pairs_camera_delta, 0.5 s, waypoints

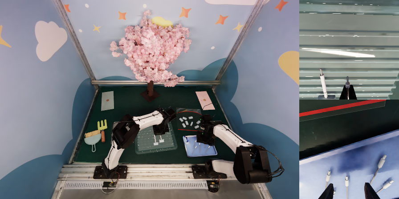R 364 298 854, 2 63 78, 97 17 -17, 46. L 77 249 884, 2 65 76, 99 -13 8, 4. Camera 883, 0 -63 -77

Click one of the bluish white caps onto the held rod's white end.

R: position x=-4 y=+3 z=-2 rotation rx=-0.7 ry=-0.7 rz=+0.6 grip=+1 | L: position x=-4 y=+2 z=-1 rotation rx=-0.1 ry=-1.2 rz=+0.9 grip=-3
